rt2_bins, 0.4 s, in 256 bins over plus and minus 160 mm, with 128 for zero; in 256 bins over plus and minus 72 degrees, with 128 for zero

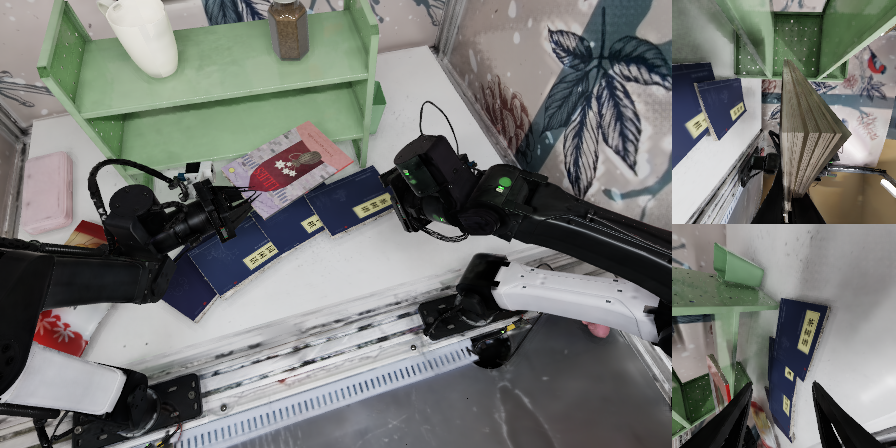R 215 -206 150, 69 14 -71, -67 -28 -69, 59. L 260 31 179, 26 -97 -4, 6 -2 100, 4. Camera -126 7 714, 47 -15 -87, -29 -96 0

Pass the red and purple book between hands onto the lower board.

0 132 189 132 130 100 139 109 127 127 127 128 129 128 255
